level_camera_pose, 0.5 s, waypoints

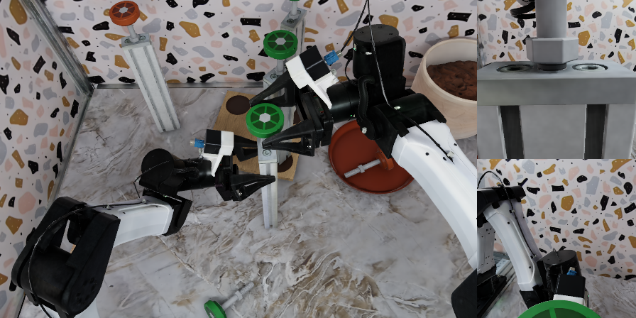R 2 473 350, -98 4 -21, -21 0 98, 72. L 2 604 353, 99 -16 3, 3 0 -100, 61. Camera 853, -7 85 52, 100 8 0
R501618337402504479479500598072 L501651338599484503503500400061

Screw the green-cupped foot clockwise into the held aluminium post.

R501618338402504478478501598056 L501651338599484502503501400020
